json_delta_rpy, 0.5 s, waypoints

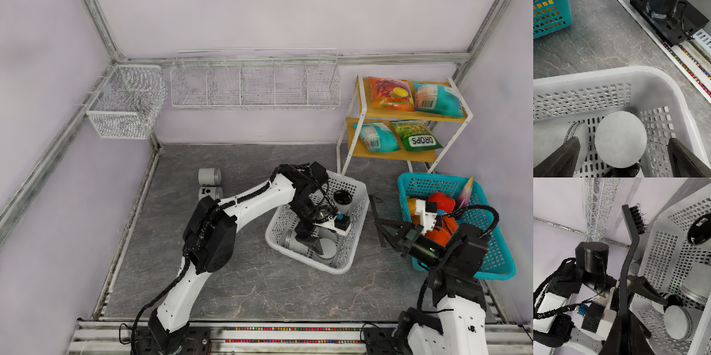R 233 -238 231, 70 71 -13, 15 -32 -94, 8. L 240 -117 127, -39 -54 -75, -82 57 1, 78. Camera -120 39 852, 63 2 -78, 1 -100 -2

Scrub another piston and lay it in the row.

{"right": {"position": {"x": 0.0, "y": 0.0, "z": 0.1}, "grip": 0.00}, "left": {"position": {"x": -0.7, "y": -4.4, "z": -31.9}, "rotation": {"roll": -0.2, "pitch": -0.5, "yaw": 0.2}}}
